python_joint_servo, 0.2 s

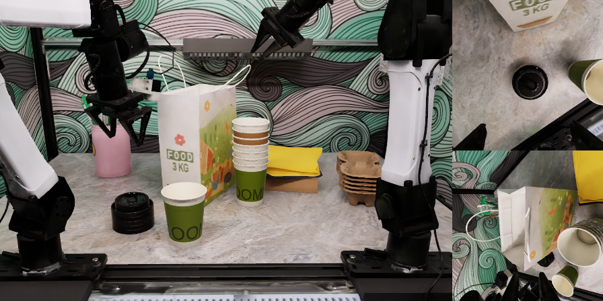R joints 24 95 112 -67 -22 59, 343 -81 359, 40 59 -70, -28 -65 -71, 22. L joints -26 68 67 -75 0 12, 200 201 201, 21 -12 -97, -62 -79 -4, 86. Camera -586 6 403, 96 -1 -28, -1 -100 0
right.servo_j([0.421, 1.653, 1.956, -1.164, -0.380, 1.031])
right.gripper.move(0.022)
left.servo_j([-0.455, 1.186, 1.168, -1.307, 0.008, 0.203])
left.gripper.move(0.086)

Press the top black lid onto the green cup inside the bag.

left.servo_j([-0.443, 1.262, 1.073, -1.221, 0.028, 0.277])
